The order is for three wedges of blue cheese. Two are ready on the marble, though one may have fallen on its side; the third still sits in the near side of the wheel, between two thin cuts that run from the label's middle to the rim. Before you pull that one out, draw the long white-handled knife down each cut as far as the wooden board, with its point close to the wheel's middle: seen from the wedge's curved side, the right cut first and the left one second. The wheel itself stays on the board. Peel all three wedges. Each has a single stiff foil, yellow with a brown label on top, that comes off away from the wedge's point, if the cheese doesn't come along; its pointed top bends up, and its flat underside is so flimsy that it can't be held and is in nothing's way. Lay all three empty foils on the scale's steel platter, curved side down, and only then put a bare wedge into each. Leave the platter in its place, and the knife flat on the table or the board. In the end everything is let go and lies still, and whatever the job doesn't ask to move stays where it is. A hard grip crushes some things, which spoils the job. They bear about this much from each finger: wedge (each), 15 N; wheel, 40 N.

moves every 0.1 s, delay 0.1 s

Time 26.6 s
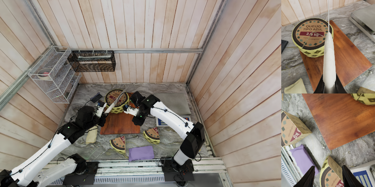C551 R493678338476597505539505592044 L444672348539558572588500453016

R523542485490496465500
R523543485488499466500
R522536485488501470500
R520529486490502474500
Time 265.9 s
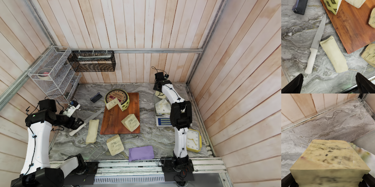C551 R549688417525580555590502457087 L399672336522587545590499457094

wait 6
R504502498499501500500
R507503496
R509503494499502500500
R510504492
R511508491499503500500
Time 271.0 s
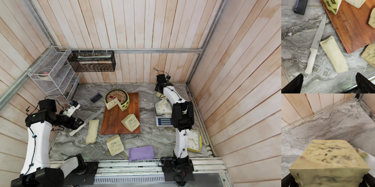C551 R552690416526578557589504455087 L399672336522587545590499457094

R501505498
R501505498
R501504498
R502504499
R502503499
R502503499
R502503499
R502503499499501499514
R502503499499501499508
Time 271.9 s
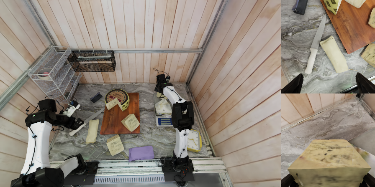C551 R551691415525579556589503455088 L399672336522587545590499457094

R501501501500501499505
R501489508505501500500
R500480512509501500500
R500479513509501500500
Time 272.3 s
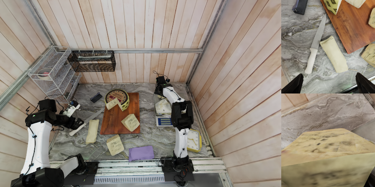C551 R552697412526583549589499455095 L399672336522587545590499457094

R500480512509501500500
R500480512508501500500
R500481511508501500500
R499482510508500500500
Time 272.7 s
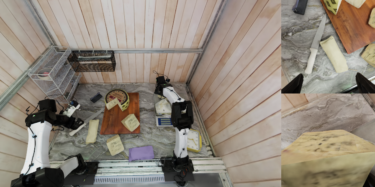C551 R552697412527583549589499454095 L399672336522587545590499457094

R498483510507500501500
R498485508506500501500
R497487505504499501500
R496491502503499502500
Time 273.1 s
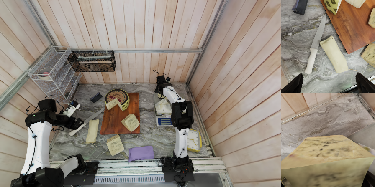C551 R553694414528580553588500453095 L399672336522587545590499457094

R495495500
R495499499
R495504499
R495506498
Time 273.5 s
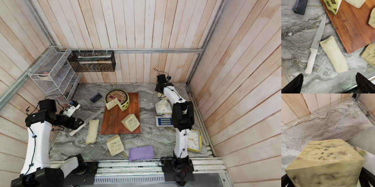C551 R553691415528578556588502453095 L399672336522587545590499457094

R495506498
R495506498
R496505498
R497505498
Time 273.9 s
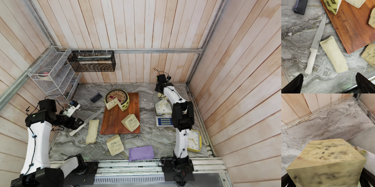C551 R553691415527579556588502453095 L399672336522587545590499457094

R499505498
R499505498
R500505498
R500504499
R500498497
R499492496
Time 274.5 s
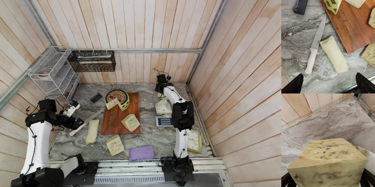C551 R553691415526579555589503454095 L399672336522587545590499457094

R498479493
R496465493
R495460494
R495461494
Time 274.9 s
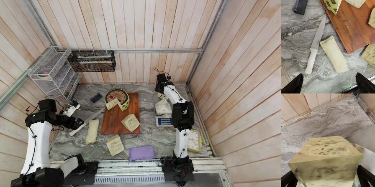C551 R552689414527580553589501454095 L399672336522587545590499457094

R488468487500496500500
R480475483498491501500
R463474473495483502500
R450470466494476504500
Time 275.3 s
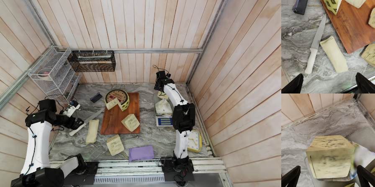C551 R549681410524581554591502458095 L399672336522587545590499457094

R442470459493471505500
R440473456492468506500
R440481453491467505500
R440490451490467505500
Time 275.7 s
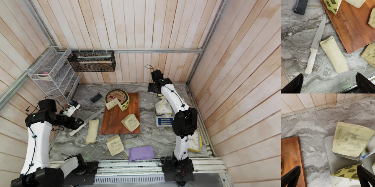C551 R531672400504585553598505483095 L399672336522587545590499457094

R440496449490466505500
R440500447490466505500
R442504447490466505500
R443506448491467506500
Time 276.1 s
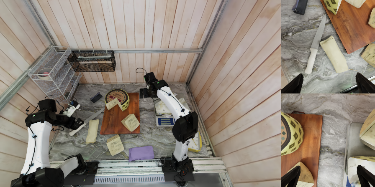C551 R512671386484589543598511515095 L399672336522587545590499457094

R446513448491467506500
R448518448492468507500
R449524449493469507500
R448526452494470509500
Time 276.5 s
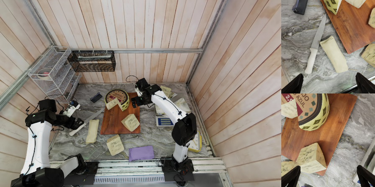C551 R495677370469592525588518543095 L399672336522587545590499457094

R455520462497474509500
R462514471498478509500
R475504486500486508500
R484499494501492506500
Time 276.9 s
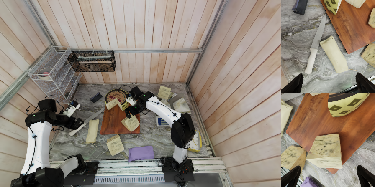C551 R483685358460591510574526561095 L399672336522587545590499457094

R491499498501495504500
R494500498501496502500
R495501497500497502500
R495501497500497502500
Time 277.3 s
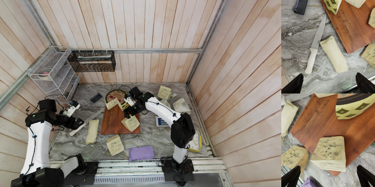C551 R481685357457590510572527564095 L399672336522587545590499457094

R496501497
R497500498
R498499499
hold
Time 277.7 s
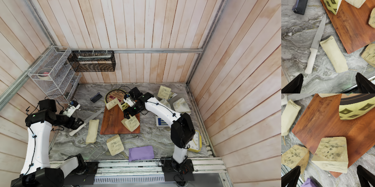C551 R480685357455589509570529566095 L399672336522587545590499457094

hold
hold
R501507497501501501500
R502514494503501502500
R502518494503501502500
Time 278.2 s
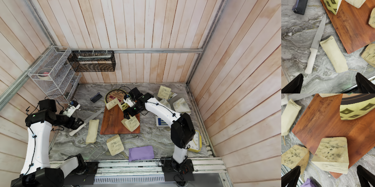C551 R480687356455589508569529566095 L399672336522587545590499457094

R499513499504501503500
R496508505504502503500
R496509506504502503500
R496504503503502502500
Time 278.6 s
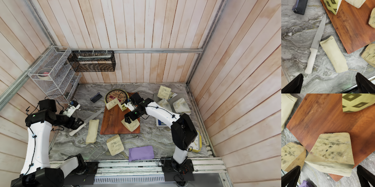C551 R481694353454589509569529567095 L399672336522587545590499457094

R495501501503502501500
R494496500503502500500
R495497500503503499500
R498499501505503497500
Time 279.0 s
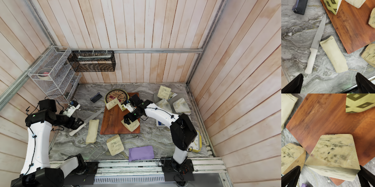C551 R479695353454588510568528568095 L399672336522587545590499457094

R498500501507502495500
R499502501508502494500
R500503501509502493500
R500503501509502493500
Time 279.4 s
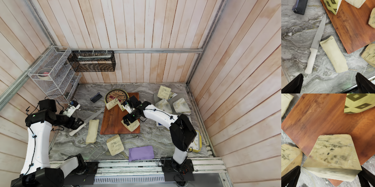C551 R479696353459590515569520569095 L399672336522587545590499457094

R500503501509502492500
R501506501507501494500
R501509501506501496500
R501510502504502498500
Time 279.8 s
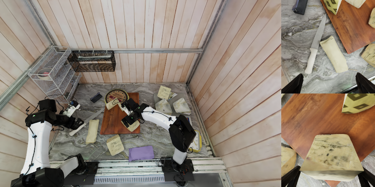C551 R479698352465591522570509570095 L399672336522587545590499457094

R501509501503501498500
R500508502503501498500
R500509502502501498500
R501510502502501498500
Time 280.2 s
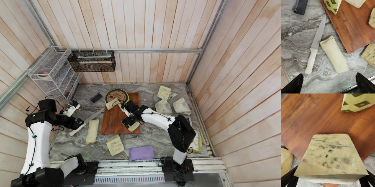C551 R479700352467591525571506571095 L399672336522587545590499457094

R501509502502501498495
R501508502501501498495
R500506501
R500505500
